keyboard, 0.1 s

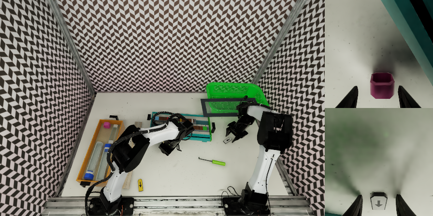R 412 869 483, -23 96 -15, 56 0 -83, 42. L 26 832 400, -22 96 15, 63 2 78, 53. Camera 883, 0 77 63, 100 -1 0

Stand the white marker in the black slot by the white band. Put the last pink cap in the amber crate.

R> x1 L> f3
